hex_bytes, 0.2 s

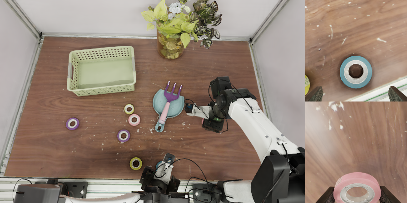R 244 721 204, 1 100 -1, 35 0 94, 53. L 41 724 3, 17 87 46, 93 1 -37, 84. Camera 777, 1 93 38, 100 -1 0

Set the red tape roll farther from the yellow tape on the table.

7FE7FD87A800800800E1F7C67FD8A18057FE805221
